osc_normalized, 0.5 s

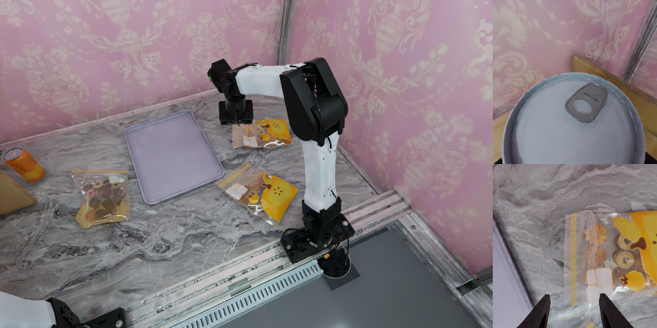R 423 -242 110, 38 -15 -91, -35 -94 1, 50. L 342 486 485, 57 74 -35, 79 -62 -2, 73. Camera -200 -9 712, 58 -25 -78, -40 -92 -1

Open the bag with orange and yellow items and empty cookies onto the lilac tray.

[0.083, -0.009, -0.168, 0.002, -0.004, 0.001, 0.55, 0.004, 0.005, -0.181, -0.003, 0.008, -0.002, -0.26]
